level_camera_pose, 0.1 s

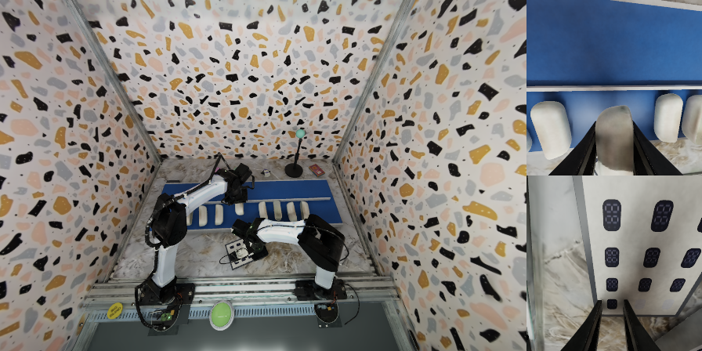R -4 857 285, 0 100 1, -40 -1 92, 27. L -96 767 502, 8 97 23, 99 -10 8, 36. Camera 873, 2 75 66, 100 -3 0
R499714321500600501460499592027 L476692375508597523599490508036

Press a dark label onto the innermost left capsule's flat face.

L475687375508596526599489508019
